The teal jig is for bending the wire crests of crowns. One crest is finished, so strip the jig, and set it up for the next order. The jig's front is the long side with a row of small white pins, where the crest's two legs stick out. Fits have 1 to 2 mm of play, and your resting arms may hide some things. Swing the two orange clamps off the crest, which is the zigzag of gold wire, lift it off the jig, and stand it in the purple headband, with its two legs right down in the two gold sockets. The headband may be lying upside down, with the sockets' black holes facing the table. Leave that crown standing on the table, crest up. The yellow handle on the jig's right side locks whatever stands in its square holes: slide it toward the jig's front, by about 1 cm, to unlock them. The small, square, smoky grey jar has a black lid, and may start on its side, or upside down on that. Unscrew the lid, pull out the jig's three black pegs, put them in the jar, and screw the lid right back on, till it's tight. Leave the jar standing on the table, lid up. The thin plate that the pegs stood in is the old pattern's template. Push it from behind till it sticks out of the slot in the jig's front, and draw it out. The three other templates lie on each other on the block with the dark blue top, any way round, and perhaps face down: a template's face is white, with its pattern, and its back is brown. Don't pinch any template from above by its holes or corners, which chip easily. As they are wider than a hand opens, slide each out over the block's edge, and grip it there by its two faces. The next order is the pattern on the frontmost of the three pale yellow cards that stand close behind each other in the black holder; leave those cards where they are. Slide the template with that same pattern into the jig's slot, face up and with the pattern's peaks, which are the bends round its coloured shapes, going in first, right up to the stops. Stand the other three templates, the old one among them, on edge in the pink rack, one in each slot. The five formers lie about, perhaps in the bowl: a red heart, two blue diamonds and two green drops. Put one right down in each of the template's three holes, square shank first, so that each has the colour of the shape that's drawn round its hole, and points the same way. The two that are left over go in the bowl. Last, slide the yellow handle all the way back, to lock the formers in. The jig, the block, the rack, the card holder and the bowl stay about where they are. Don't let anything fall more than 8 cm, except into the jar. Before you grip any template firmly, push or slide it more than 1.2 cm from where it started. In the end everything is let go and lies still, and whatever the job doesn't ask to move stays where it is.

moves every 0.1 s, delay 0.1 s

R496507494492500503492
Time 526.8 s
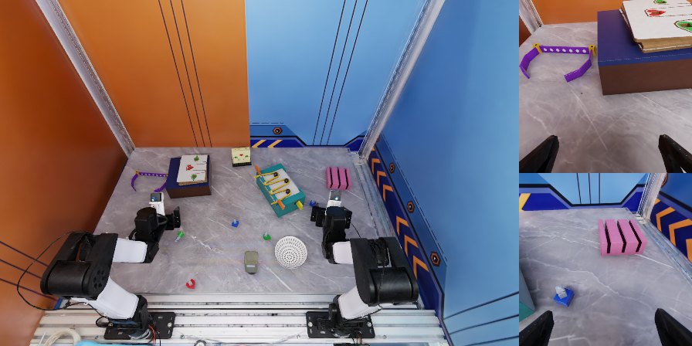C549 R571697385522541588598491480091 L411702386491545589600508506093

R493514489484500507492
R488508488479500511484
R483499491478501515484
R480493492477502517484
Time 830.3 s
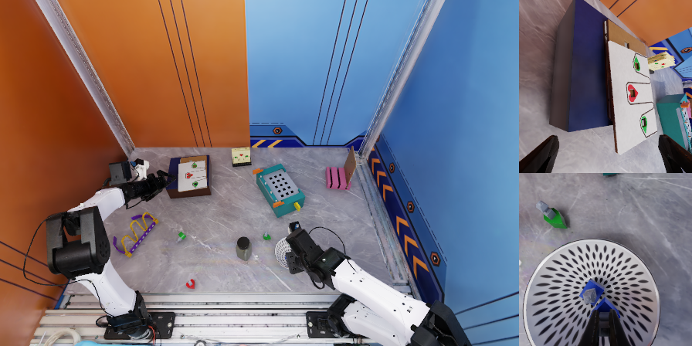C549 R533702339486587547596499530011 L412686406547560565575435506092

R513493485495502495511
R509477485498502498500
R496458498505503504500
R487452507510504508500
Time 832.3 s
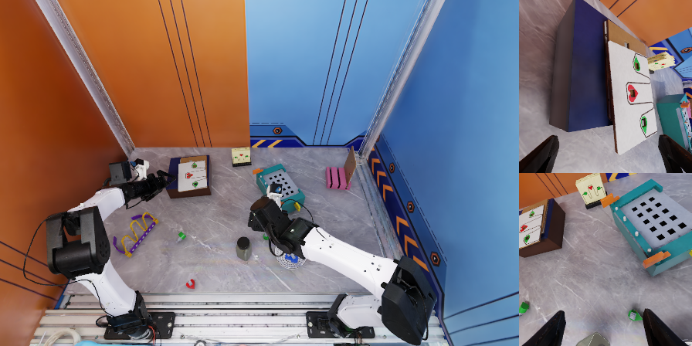C549 R502671366476563574595530505071 L412686406547560565575435506092

R469485525508508514500
R462485529509508515500
R471488522507506512500
R470488522508507513500
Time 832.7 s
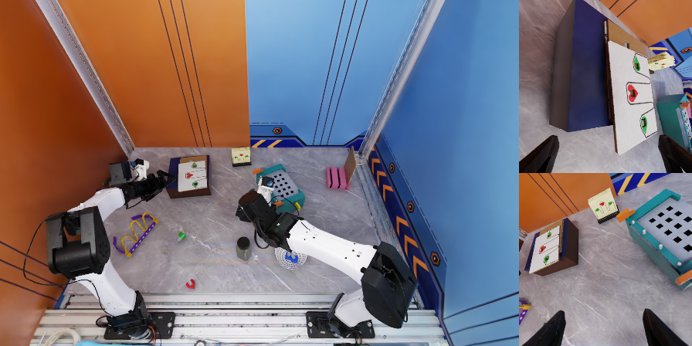C549 R492668373475555580591541501071 L412686406547560565575435506092

R467487523508507515500
R461487526509508517500
R459491526509508518500
R458491525509509519500
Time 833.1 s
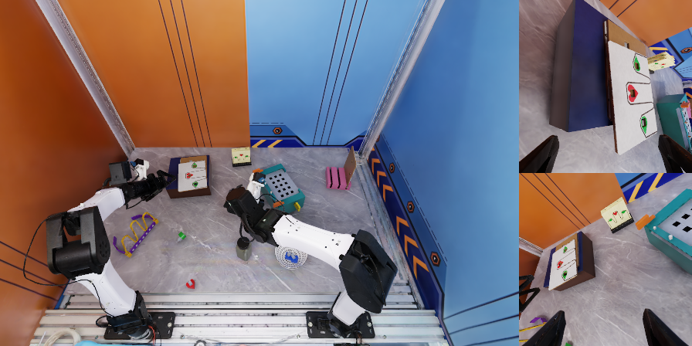C549 R482667379473547584586552498071 L412686406547560565575435506092

R461491523509508519500
R461492521509508520500
R461494521509508521500
R466495518508507519500
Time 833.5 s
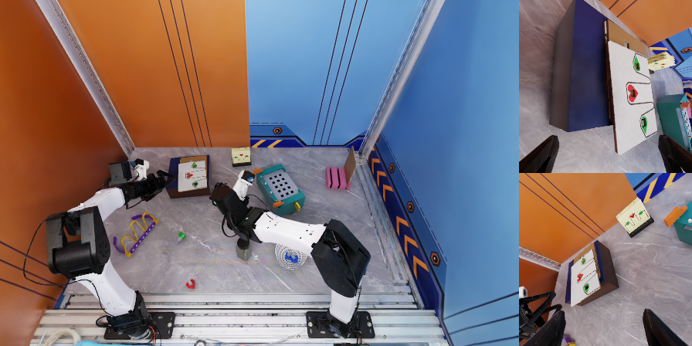C549 R468666387472536589574568496071 L412686406547560565575435506092

R464499516507507521500
R463501515507508522500
R469501513506507519500
R468507510506507520500
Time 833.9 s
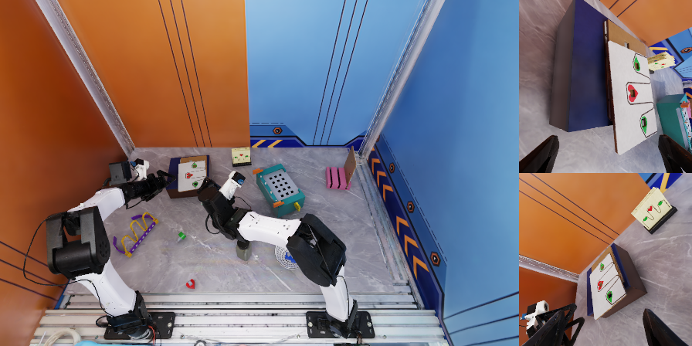C549 R458668391472527592561579495071 L412686406547560565575435506092

R468509510507507523500
R474506508506506519500
R473513505505505520500
R473514505506506522500
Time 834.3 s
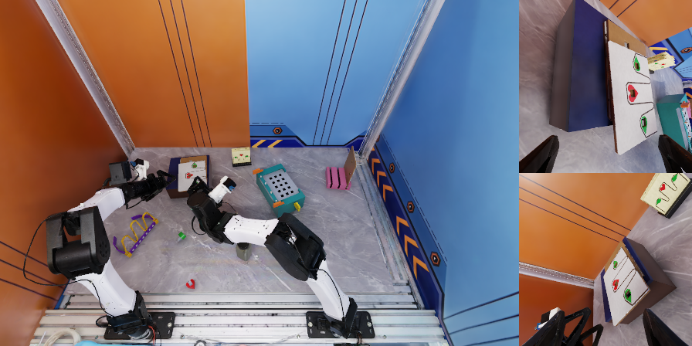C549 R449672393474517595544590496071 L412686406547560565575435506092

R468518504506507527500
R468527501506506527500
R473534497504505525500
R477533496504504523500
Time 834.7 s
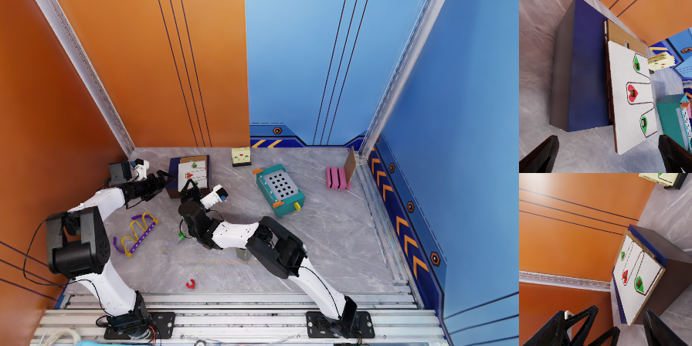C549 R439680394476508597523597498071 L412686406547560565575435506092

R485523496503504518500
R489520496503502513500
R491518496502501510500
R490519497501500507500
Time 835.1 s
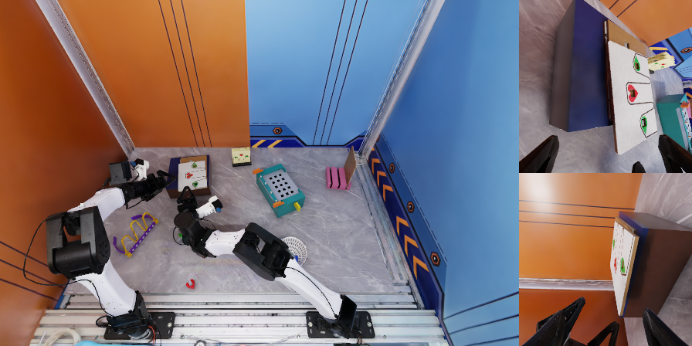C549 R434686393478502597508600500071 L412686406547560565575435506092

R491523497500500504500
R492523496
R495518500500500501500
R496514503
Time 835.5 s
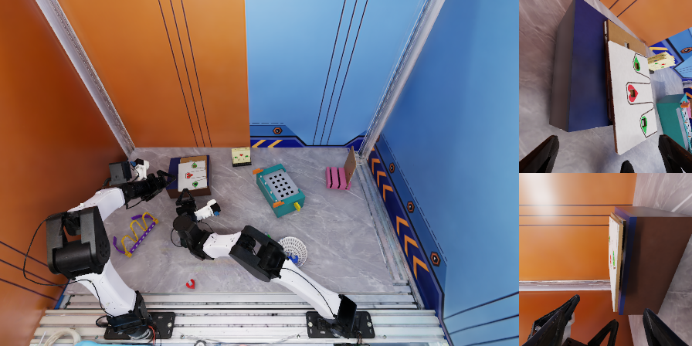C549 R432690393478501598503600500071 L412686406547560565575435506092

R498511506501500501500
R498511507
R499513508
R500514509
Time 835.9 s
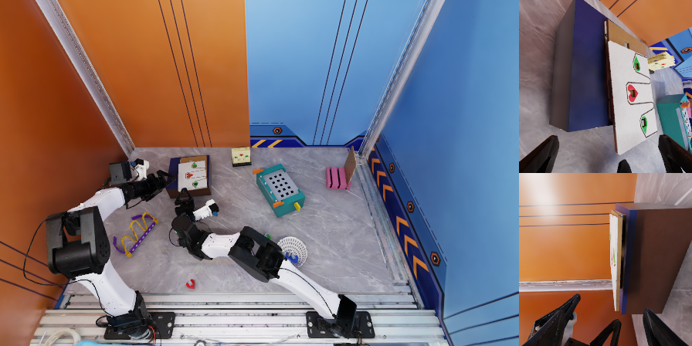C549 R431689394478499598500600501071 L412686406547560565575435506092

R501514507
R500514505
R499515502
R498515501499499497500
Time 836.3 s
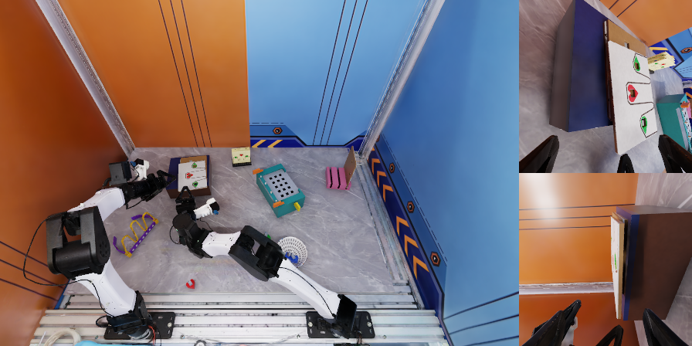C549 R432689396479499598499600501071 L412686406547560565575435506092

R498516501499499497500
R499516501499499497500
R499515500499499497500
R500510500
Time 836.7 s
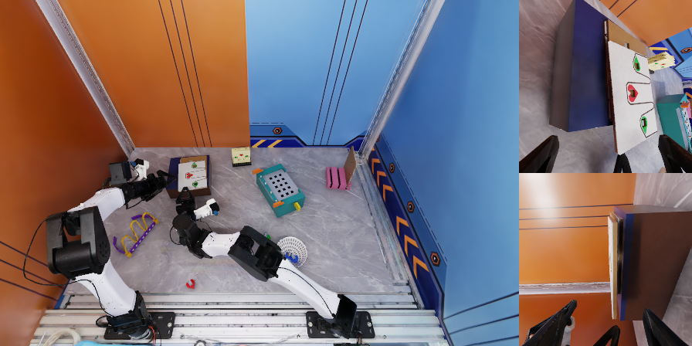C549 R431692396479500598500600501071 L412686406547560565575435506092

R500504500
hold
hold
hold
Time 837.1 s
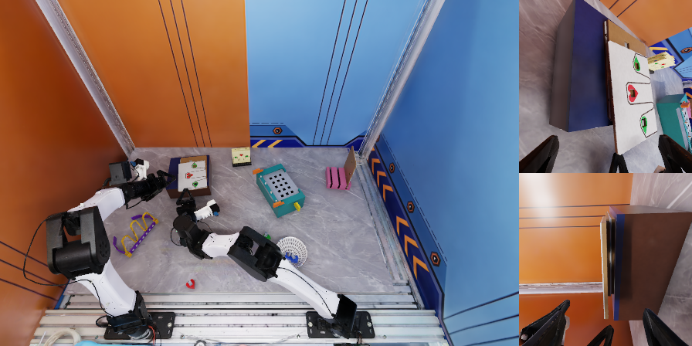C549 R431693396479500598501600500071 L412686406547560565575435506092

R499502508500499498500
R497503514499499496500
R497503514499499496500
R497501514499499497500
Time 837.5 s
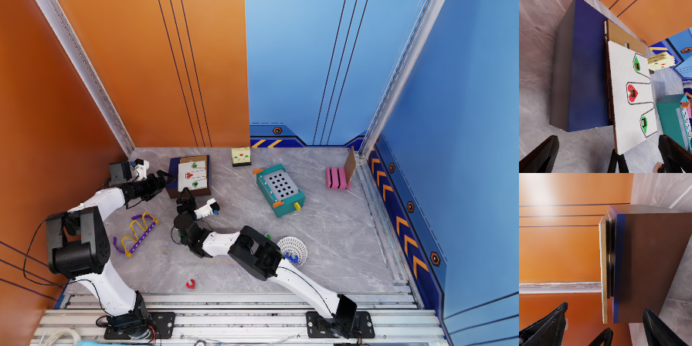C549 R431693399478500598502600500071 L412686406547560565575435506092

R497500511
R496499509
R497499508500500499500
R497500508
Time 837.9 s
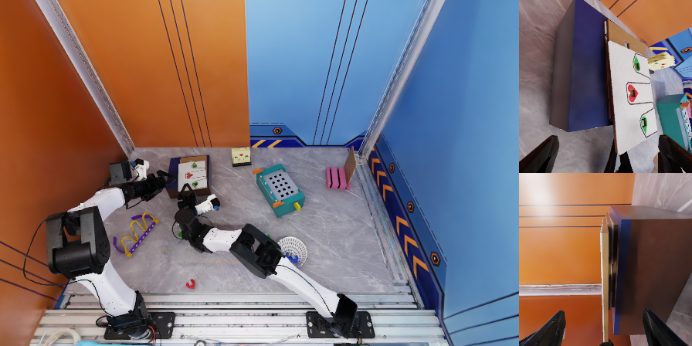C549 R431692402478500598503600500071 L412686406547560565575435506092

R498500506
R498500506
R498499507
R498498506
